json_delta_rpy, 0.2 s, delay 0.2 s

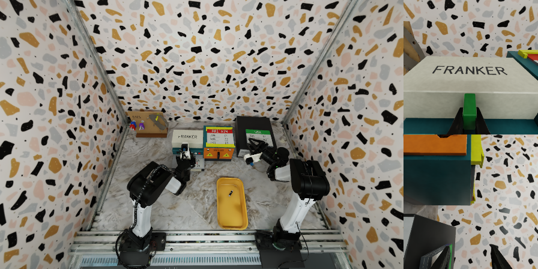R 455 -229 151, 76 65 -1, 0 0 100, 46. L 434 122 128, 100 -3 -6, -3 -100 4, 13. Camera -100 59 905, 63 -2 -78, -1 -100 2

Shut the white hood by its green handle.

{"right": {"grip": 0.48}, "left": {"position": {"x": -1.2, "y": -0.7, "z": -3.8}, "rotation": {"roll": 0.2, "pitch": 0.5, "yaw": 0.0}, "grip": 0.31}}
